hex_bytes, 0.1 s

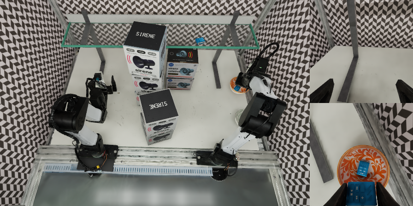R 493 806 547, 22 84 49, 91 0 -41, 40. L -281 791 561, -9 10 99, 100 3 9, 94. Camera 919, 0 89 46, 100 0 0

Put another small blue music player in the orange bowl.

8328028818008008009C7800800800800800800000
